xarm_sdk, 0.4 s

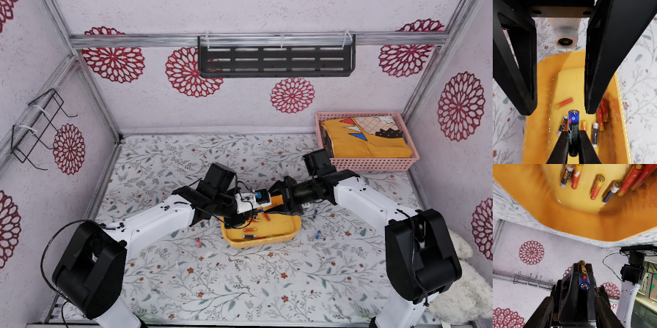R 331 -33 164, 0 86 -51, -96 -14 -24, 39. L 321 10 135, 26 -64 -72, -97 -13 -22, 9. Camera -105 1 882, 63 3 -78, 2 -100 -3
right.set_servo_cartesian([330.8, -33.2, 164.2, -154.4, 55.9, -59.9])
right.set_gripper_position(375)
left.set_servo_cartesian([320.6, 9.9, 134.7, -162.8, -40.8, -93.6])
left.set_gripper_position(87)

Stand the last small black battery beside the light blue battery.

right.set_servo_cartesian([330.8, -30.0, 159.4, -153.5, 55.7, -59.4])
right.set_gripper_position(379)
left.set_servo_cartesian([327.3, 3.0, 151.7, -159.2, -43.7, -96.6])
left.set_gripper_position(0)
